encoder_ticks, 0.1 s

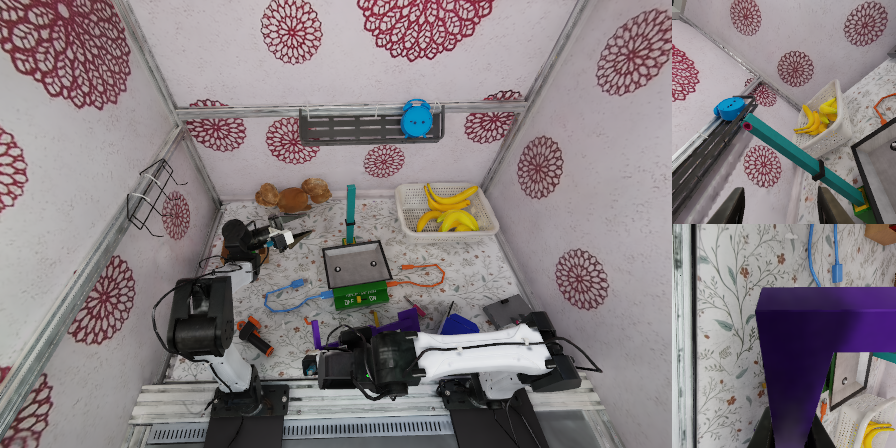R joints 90 94 87 -69 31 -14, 82 44 206, 53 23 -82, 82 11 56, 18. L joints 2 99 51 65 74 35, 384 152 283, 28 -95 9, -57 -24 -79, 48. Camera -121 67 881, 64 -1 -77, -3 -100 -2
3071,3121,3040,1268,2400,1890,18,2069,3172,2623,2788,2884,2449,48

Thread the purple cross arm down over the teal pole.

3030,2954,2924,1484,2311,1657,0,2069,3172,2623,2788,2884,2449,48
